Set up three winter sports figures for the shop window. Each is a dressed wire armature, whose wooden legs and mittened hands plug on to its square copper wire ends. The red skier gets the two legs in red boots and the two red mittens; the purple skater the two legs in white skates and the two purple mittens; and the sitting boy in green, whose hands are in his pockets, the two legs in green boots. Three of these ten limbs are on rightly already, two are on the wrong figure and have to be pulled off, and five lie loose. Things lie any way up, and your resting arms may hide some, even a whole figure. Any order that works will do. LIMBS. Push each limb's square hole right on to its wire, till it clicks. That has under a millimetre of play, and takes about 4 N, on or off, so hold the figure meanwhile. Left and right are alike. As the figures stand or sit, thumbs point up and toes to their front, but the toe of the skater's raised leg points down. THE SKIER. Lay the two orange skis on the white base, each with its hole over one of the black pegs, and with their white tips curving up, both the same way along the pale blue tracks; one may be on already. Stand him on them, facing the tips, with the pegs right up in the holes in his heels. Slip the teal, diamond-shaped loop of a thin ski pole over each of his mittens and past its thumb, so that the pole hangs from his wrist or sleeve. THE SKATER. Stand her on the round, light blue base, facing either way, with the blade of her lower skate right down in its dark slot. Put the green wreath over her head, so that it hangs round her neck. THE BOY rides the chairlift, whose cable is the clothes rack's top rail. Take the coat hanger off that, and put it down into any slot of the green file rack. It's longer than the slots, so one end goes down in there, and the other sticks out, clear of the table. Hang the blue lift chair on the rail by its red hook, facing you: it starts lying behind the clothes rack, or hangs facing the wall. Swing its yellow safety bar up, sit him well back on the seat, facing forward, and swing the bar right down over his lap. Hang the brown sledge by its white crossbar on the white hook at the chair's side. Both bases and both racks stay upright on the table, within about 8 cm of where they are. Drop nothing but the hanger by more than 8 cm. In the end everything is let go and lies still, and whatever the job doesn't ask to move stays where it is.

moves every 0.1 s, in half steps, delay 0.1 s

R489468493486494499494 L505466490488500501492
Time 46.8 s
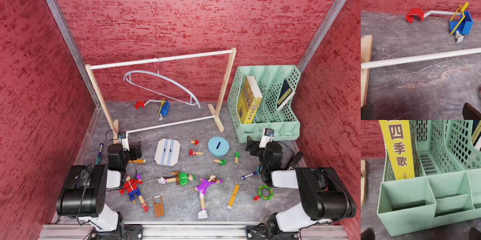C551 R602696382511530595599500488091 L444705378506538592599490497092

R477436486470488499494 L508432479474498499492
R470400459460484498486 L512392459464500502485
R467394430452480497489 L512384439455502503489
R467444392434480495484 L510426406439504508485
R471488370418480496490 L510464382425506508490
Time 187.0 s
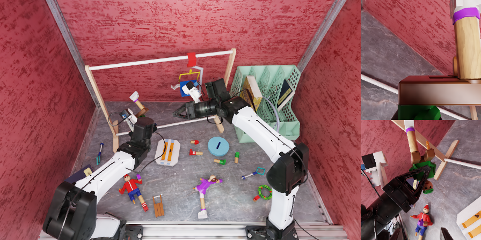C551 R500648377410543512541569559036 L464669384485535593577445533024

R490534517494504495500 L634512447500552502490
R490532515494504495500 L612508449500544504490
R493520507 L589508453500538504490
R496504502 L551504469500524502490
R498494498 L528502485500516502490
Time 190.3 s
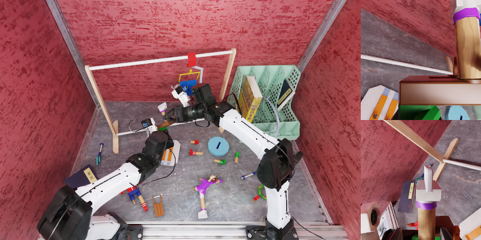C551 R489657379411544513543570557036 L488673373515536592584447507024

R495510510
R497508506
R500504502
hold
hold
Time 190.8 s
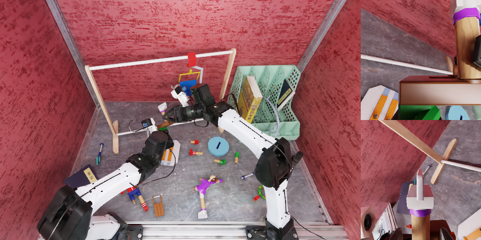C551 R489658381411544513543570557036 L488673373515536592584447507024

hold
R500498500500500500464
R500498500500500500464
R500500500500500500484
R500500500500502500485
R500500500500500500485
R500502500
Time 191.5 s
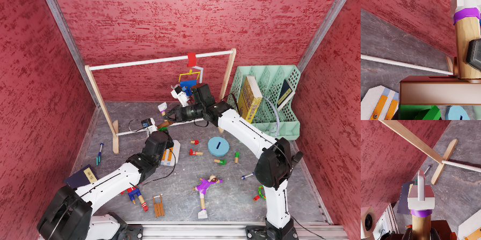C551 R488658381411544513543570557015 L487673373515536592584447507024

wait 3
R501492508504502502490 L505510494496502502490
R500484516508504505490 L507518491494506503490
R500474524512506505490 L512526485489508505490
R499464530515506508490 L514536479487510507490
R500456536519508510490 L519544476485512509490
R500450536521508510490 L519552472483514510490
R499454530517506510490 L515548475483512510490
R500464524511504507490 L508538481487508509490
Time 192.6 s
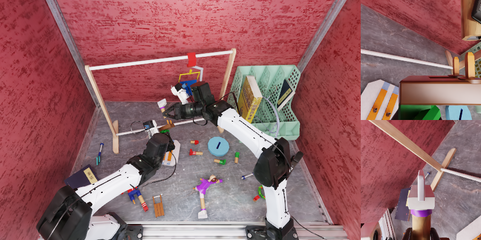C551 R488654384411541518543567560015 L489676371517539590585448506024

R498488518500500502490 L503512494496502504490
R499510514492498497490 L500500500500500500490
R501520508488498495490 L496494504500498500490
R504524500485496492490 L495490506502496498490
R507520495485496492490 L495484508504496496490
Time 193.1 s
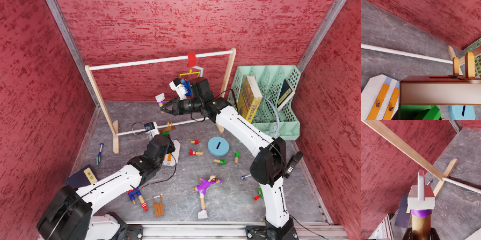C551 R485651387410539520542566562015 L490678370518541589586450506024

R505514494486494495490 L493480509506494497490
R507516491486494495490 L493476511509494495490
R505518490486494495490 L491472513509492495490
R505518492486494495490 L491474513509492495490
R507514493490496497490 L493478511506494497490
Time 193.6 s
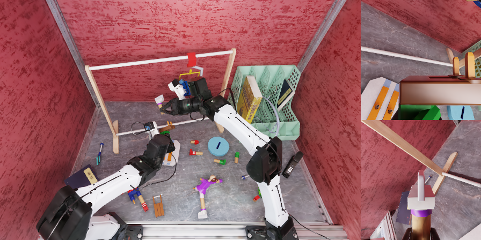C551 R485653387411542517543568559015 L489677370517539590586449506024

R507512493492496497490 L493480511504494496490
R509510493492496497490 L495482510504496496490
R509510493492496497490 L495482510504496496490
R509508493494496499490 L495482510504496496490
R506506497 L497482508504496496490
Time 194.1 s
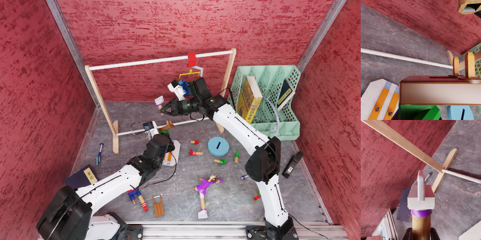C551 R485654386411544515544569557015 L489676371516538591586449507024

R506504499 L499484506
R504504498 L502486504
R504506498 L502494502
R502504498
hold
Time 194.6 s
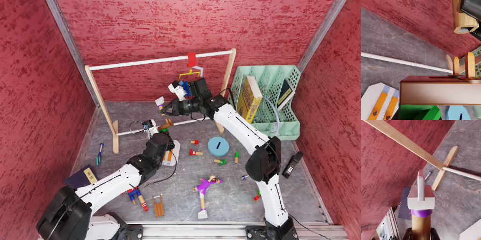C551 R485655386411544513543571556015 L488674372515536592585447507024

R500494500
R500492500
R500492500
R500492500
R512470485502502500490
R523450468500504500490
R531430449 L484498500498500496490
R537408435500506500490 L466496500497498492490
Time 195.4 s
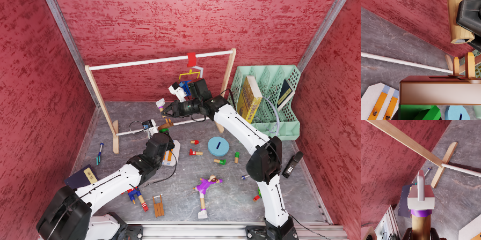C551 R487656384412545512544571555015 L488674372515536592585447507024

R537400429 L452494499495498487490
R536416425498506498490 L442488494495498485490
R530438419495504493490 L439492490493500487490
R525456414491504491490 L437496489489502487490
R517476435491504493490 L461512488487504493490
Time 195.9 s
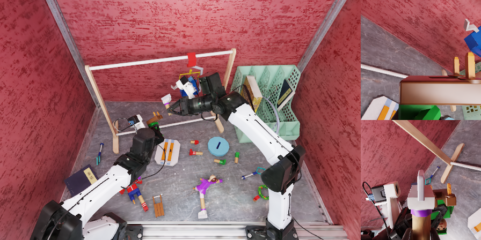C551 R494639372411544514544570557015 L476665374512530595578438510024

R521480432491502491490 L465510484488506497490
R523478428493502491490 L462498482492504499490
R525474412493502489490 L446480482496502500490
R520474426495500491490 L459484486
R522476424497500492490 L464494480495504506490
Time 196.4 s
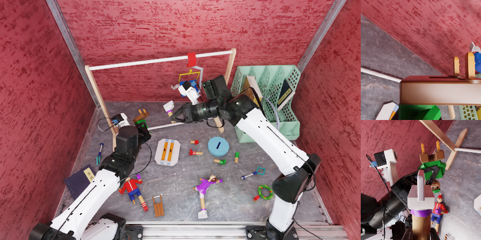C551 R497635359413549511546569555015 L463660373508529595574434514024

R526488422497500490490 L465508472495506510490
R527496410495498485490 L447510464495502512490
R522492428497498490490 L465518470495504512490
R521496430499496488490 L483538474491508511490
R526510426502494484490 L496558479485510509490
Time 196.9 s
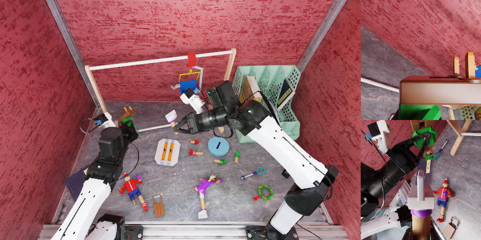C551 R501632345415553508547568556015 L453653369504523597574434513024

R527520410500492480490 L490564477483508508490
R522512428502494484490 L496552481487506507490
R525514432506492484490 L501542486489508507490
R527524432508490481490 L509538493489508505490
R529540418507486475490 L509538495489508505490
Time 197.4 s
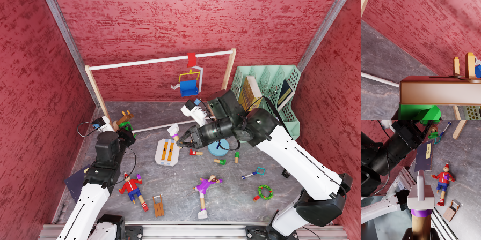C551 R504634332420560503549564559015 L451656366504525597576436514024

R522528438506488481490 L507538495489506505490
R524534444510486479490 L507538495489506505490
R526546446513484475490 L505532494490506503490
R524550442513482475490 L504520496494504501490
R522558444517478472490 L502510498
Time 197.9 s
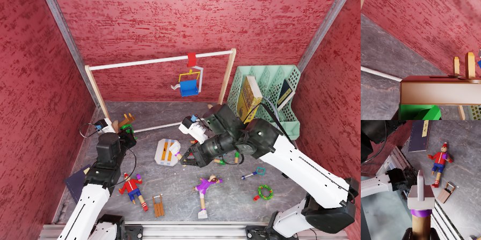C551 R507642319428569497550555567015 L451660365506529595577438515024

R521566452521478470490 L502504500
R518552466519482476490
R514562477521482474490
R511568487523480472490
R507560491521482476490
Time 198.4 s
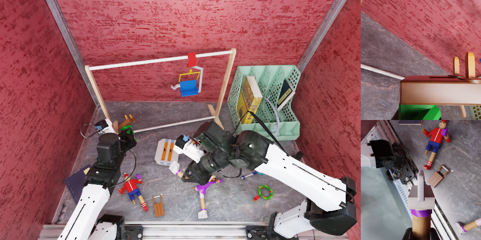C551 R508653311440580494546541578015 L452661365506530595577438515024

R500568500521482476490
R495580514521482474490
R492588517521482474490
R485592527521484476490
R484588535522486480490
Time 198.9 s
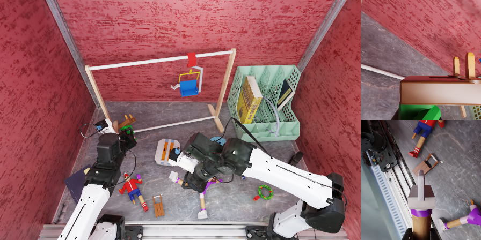C551 R509667311453588495541527587015 L452661365506530595577438515024

R480586540524486482490
R485562533520490486490
R484562537517492488490
R486564543517494490490
R487580551517496488490
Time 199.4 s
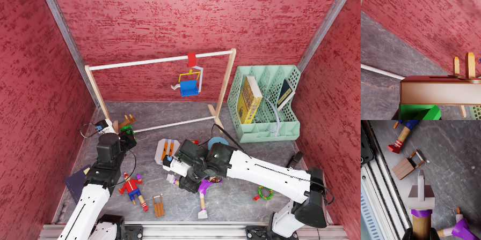C551 R506680317461592501536515592015 L452661365506530595577438515024

R492566541513498487490
R493566546513500489490
R493566548513502493490
R496580554513502491490
R498568542511502491490
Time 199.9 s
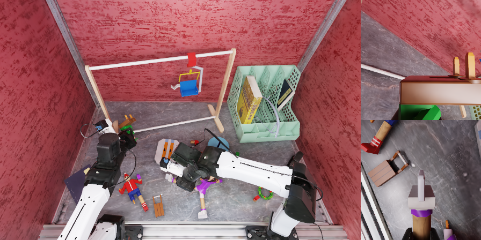C551 R505692323465593505534507594015 L452661365506530595577438515024

R496566540511502493490
R495562534511502495490
R497566534508504497490
R501566532507504495490
R502548524507504495490
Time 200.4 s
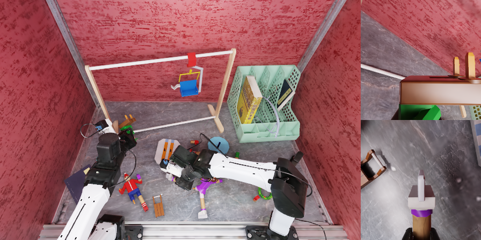C551 R504705329467594509535503594015 L452661365506530595577438515024

R498536520506502497490
R499534514504502496490
R503538510503502494490
R507540509501504494490
R507538507501504494490
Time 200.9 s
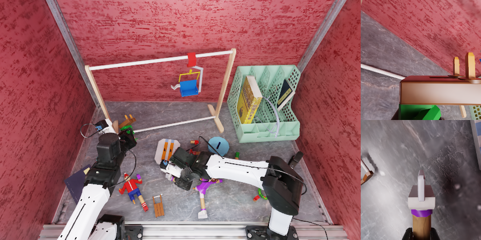C551 R503710331466594511535502594015 L452661365506530595577438515024

R507536509503504494490
R505534509503504494490
R505534507501504494490
R507528507501504492490
R508522505501504492490
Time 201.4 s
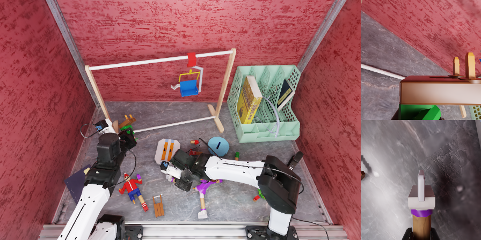C551 R503714332466593511535501594015 L452661365506530595577438515024

R508518505501504492490
R508518505501504494490
R508518505501504494490
R508518505501504494490
R510516503501504494490
R508510501
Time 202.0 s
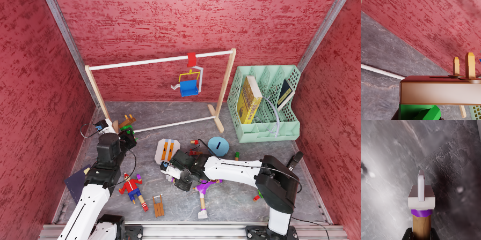C551 R503715332467594512535501594015 L452661365506530595577438515024

R506504501
hold
hold
hold
hold
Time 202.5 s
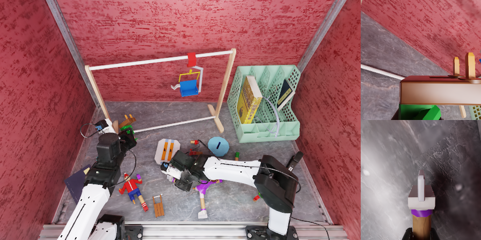C551 R504716333469594512536500593015 L452661365506530595577438514024

hold
R500508500
R500516500
R500516500
R498516502
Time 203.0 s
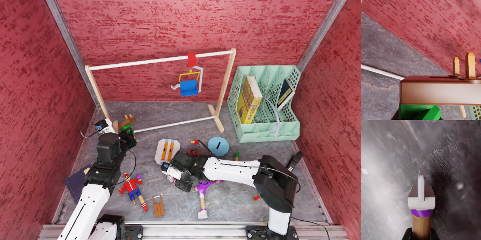C551 R505717332469594512536500593015 L452661365506530595577438514024

R496514504
R494514503
R496516504
R496516504
R496516504
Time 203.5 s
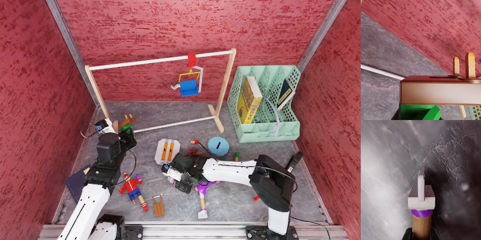C551 R505721332470595512536500593015 L452661365506530595577438514024

R496510504
R496504504
R496500504500498502514
R496500504500498500511
R496500502500498500509
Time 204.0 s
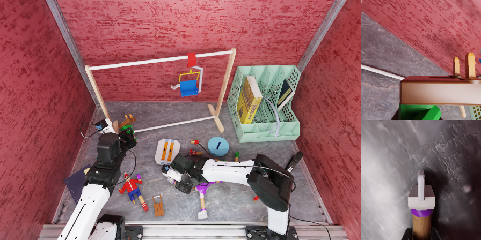C551 R505722333470595512537500593021 L452661365506530595577438514024

R496500502
R494496501
R494494501
R494494501
R496496502
R496496500
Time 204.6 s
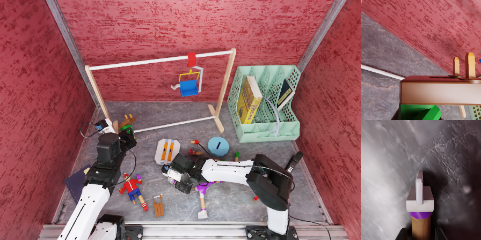C551 R505723333470595512537500593026 L452661365506530595577438514024

hold
hold
hold
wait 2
R509480495 L510504505501504512490
R517460494 L521506510504508524490
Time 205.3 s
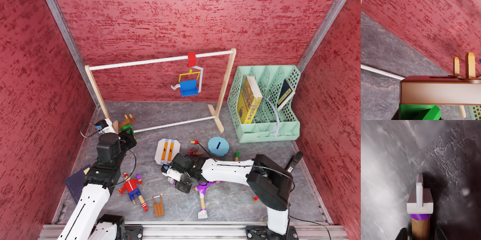C551 R505722333470594512536500593026 L452661365506530595577438514024

R523430494500502500500 L527510509504510537490
R524398496502504504500 L525512507508510543490
R526370517502516504500 L520514504507506547490
R533364534500526502500 L518522502507506549490
R553374548496538498505 L520534498505506553490
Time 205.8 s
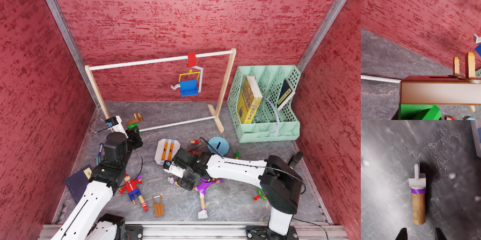C551 R507710334471595512538500592026 L458660367509527596588453505024

R577390548493546493505 L521540496504506555490
R600406546491552489506 L525540495506506557490
R608414545491554489500 L525534495508506559490
R610426544493556491505 L527530495508506559490
R612438542495558491500 L525526495510506559490
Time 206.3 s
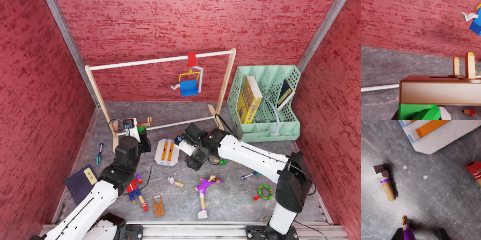C551 R519692347477596516562502578034 L466663367510524597598481494024

R611452540497558494500 L527524493512506560490
R607458537498556496500 L529524491512506560490
R605468539500556498505 L533522491512506560490
R601474539502556498505 L533518491512506560490
R599486536502556498505 L535516490512504560490
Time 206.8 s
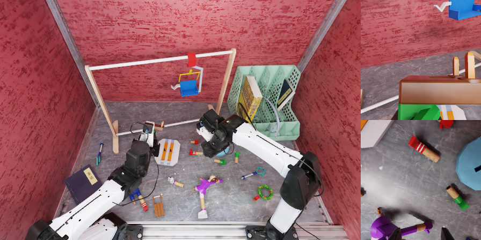C551 R539687357488598518585501553039 L476663366512519597598514485024

R599496534502556498500 L537516488514504560490
R600510528502558498500 L544516486514504560490
R598520526504558498500 L544514486514504558490
R594530526506558501505 L548512485516502558490
R589534529510556501505 L550506485516502556490
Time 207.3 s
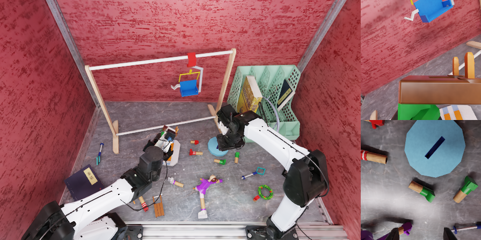C551 R558691364496598518598500521043 L488663363516514598586546480024

R589542529512558501500 L556502482518502556490
R585548529514558501500 L560496482519502554490
R578558526516554502500 L567490479521502552490
R570564525518548502500 L571490477523502553490
R544552525516534502500 L573496471523502553490
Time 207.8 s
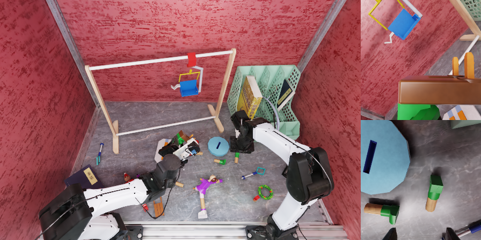C551 R575705367503598517599499488047 L504665359520509597565574480024

R523536527516522502500 L576502468521502552490
R509516527514514499500 L581510460521500552490
R507512515510510499500 L583514454521500552490
R510510505504508496500 L584526446521500552490
R510508499502508496500 L582534442519498554490
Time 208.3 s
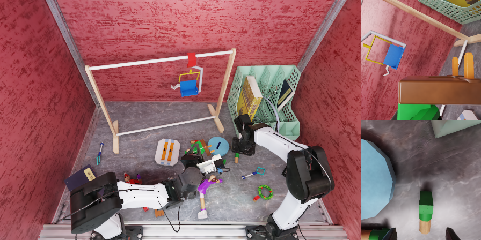C551 R578710370503597523598502478047 L525667350526504596537592486024

R512508497502506496500 L575544437519498552490
R510508497502506496500 L571550433519496552490
R510506497500506496500 L551550435517496548490
R506500501 L536546441514494544490
R504498502 L512526465509494529490
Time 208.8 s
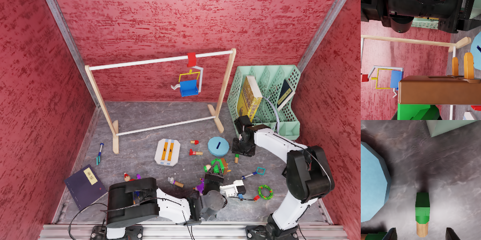C551 R579711370505597523597501476047 L543676335530502595506600496024

L497512488506492517490
L488508501503492510490
L487510505501494508490
L492516503501496508490
L492516503501496508490
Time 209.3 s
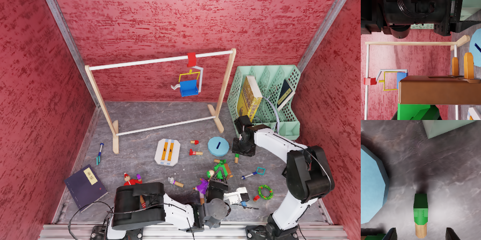C551 R580711370506597523597500475047 L545677331529500596500600500024

L494516503501496508490
L494514503499498506490
L496510502
L496508502
L496506502
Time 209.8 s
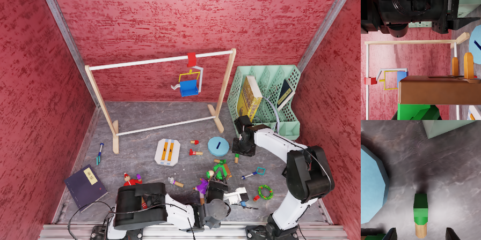C551 R580711370506597523597500475047 L544678332528500596498600500024

L496508502
L496506502
L498506500
hold
hold
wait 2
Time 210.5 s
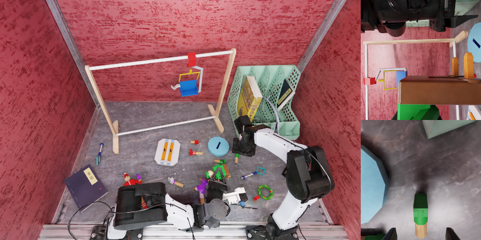C551 R580711370506597523597500475047 L544679332527501596497600500024

hold
R500516504502500500500
R501530506504500500500
R501534506
R504542504
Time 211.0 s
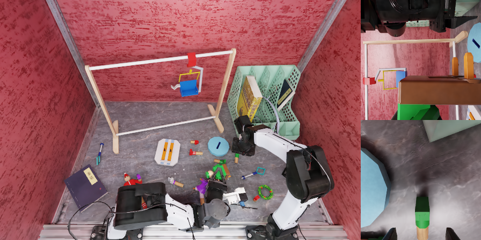C551 R580712371506597525597501475047 L544679332527501596497600500024

R502538504502500500500
R501536506
R502530502
R502526502
R502526500
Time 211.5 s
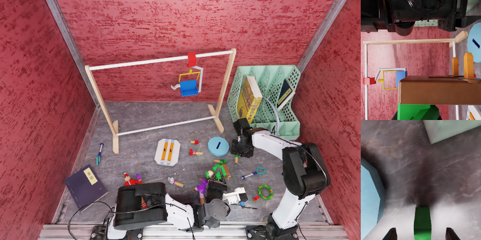C551 R580717372506596526597501474047 L544679332527501596497600500024

R502530500
R502532498
R502528496
R503520494
R503514494
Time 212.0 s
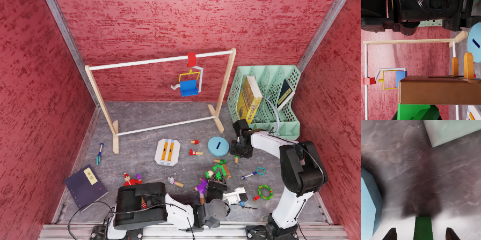C551 R580720373506596526597501474047 L544679332527501596497600500024

R503514492
R501514492
R501514490
R501512492
R500508496
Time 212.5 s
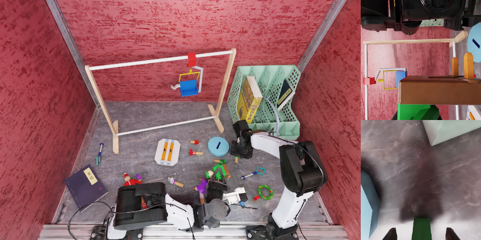C551 R580721373506596526597501474047 L544679332527501596497600500024

hold
hold
hold
hold
hold
R500500498500500500460
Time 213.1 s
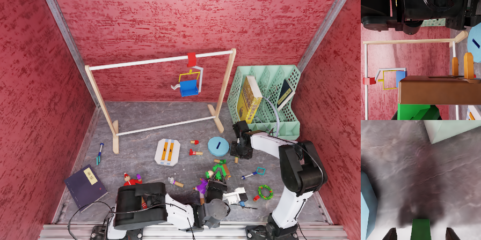C551 R580722373506596526597501475047 L544679332527501596497600500024

R498500498500500500460
R498500498500500500472
R498498500500500500483
R498498500500500500483
R500498500500500500483
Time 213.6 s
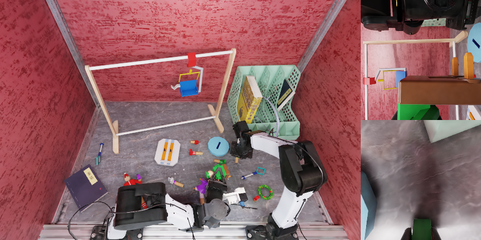C551 R580722373506596526597501475017 L544679332527501596497600500024

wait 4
R498474500
R498448500
R495422491500510502490
R491398487503518506490
R489402473503532510490
R484420458499542514490
R485444446492548515490
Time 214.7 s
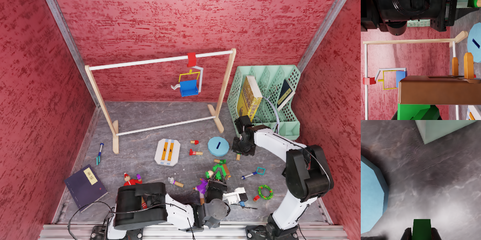C551 R580711371506597525594503467017 L544679332527501596497600500024

R488458440490552517490
R488456442490554517490
R488454444492556519490
R490456443490556519490
R492458441488556517490
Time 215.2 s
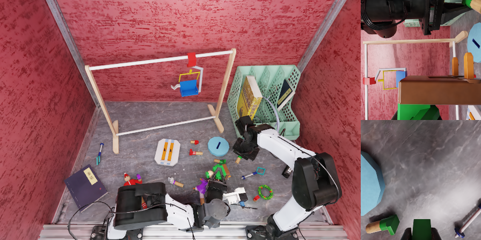C551 R579705361504598517580507441017 L544679332527501596497600500024

R494458441486556517490
R494456441486556517490
R492454441486556515490
R492450443486556515490
R486448444487556513490
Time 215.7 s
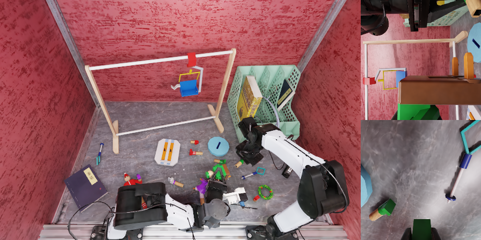C551 R578701351500600508557506418017 L544679332527501596497600500024

R482446442487556513490
R475456451489542509490
R474466461491530507490
R475474473496518504490
R478478480498514504490
